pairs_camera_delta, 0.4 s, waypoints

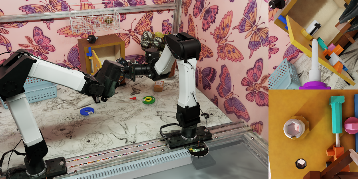R -84 -93 1192, -100 4 1, 4 89 46, 21. L -129 -57 1038, -18 -31 93, 73 60 34, 28. Camera 715, 0 -86 -51

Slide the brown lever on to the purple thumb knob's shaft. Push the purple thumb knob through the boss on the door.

R: position x=+0 y=-9 z=-8 rotation rx=+2.4 ry=-1.6 rz=+0.3 grip=-21 | L: position x=+0 y=+0 z=+0 grip=-28
